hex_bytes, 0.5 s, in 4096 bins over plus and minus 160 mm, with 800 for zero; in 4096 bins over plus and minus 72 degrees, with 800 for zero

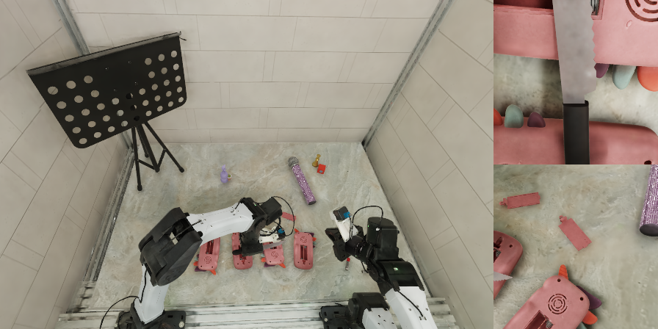R 284 742 333, -41 62 67, 85 0 52, 0. L 35 849 325, 1 100 0, 19 0 -98, 39. Camera 902, 2 78 63, 100 -3 0

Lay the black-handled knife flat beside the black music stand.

800800800800800800FFF7FA8058328047F77FC8EC
